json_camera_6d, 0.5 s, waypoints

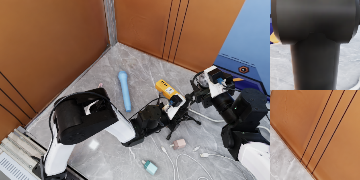R 238 -41 595, -28 -72 63, 88 -46 -13, 81. L 191 74 680, 86 -34 38, 50 69 -53, 19. Camera 709, 0 -59 -80
{"right": {"position": [0.238, -0.041, 0.595], "rotation": [-0.382, -0.522, -0.763, 0.880, -0.456, -0.129], "gripper": 0.081}, "left": {"position": [0.191, 0.074, 0.680], "rotation": [0.078, -0.642, -0.763, 0.503, 0.686, -0.526], "gripper": 0.019}}

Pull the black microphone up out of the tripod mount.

{"right": {"position": [0.243, -0.041, 0.597], "rotation": [-0.379, -0.539, -0.753, 0.889, -0.438, -0.133], "gripper": 0.040}, "left": {"position": [0.184, 0.094, 0.701], "rotation": [0.149, -0.658, -0.738, 0.503, 0.693, -0.517], "gripper": 0.000}}
